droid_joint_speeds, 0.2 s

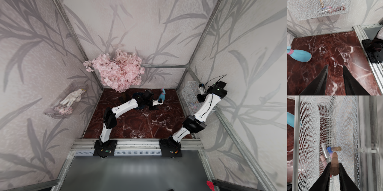R joints -44 102 129 -87 -10 -45, 295 -553 339, 47 -23 -86, -1 -97 25, 21. L joints -52 119 112 -36 30 31, 274 -189 232, -1 -80 -60, -99 8 -9, 36. Camera -131 -36 899, 64 -2 -77, -1 -100 2

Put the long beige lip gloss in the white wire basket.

[0.01, 0.00, 0.01, 0.00, 0.00, 0.00, 0.90, 0.00, 0.00, 0.00, 0.00, 0.00, 0.00, 0.61]
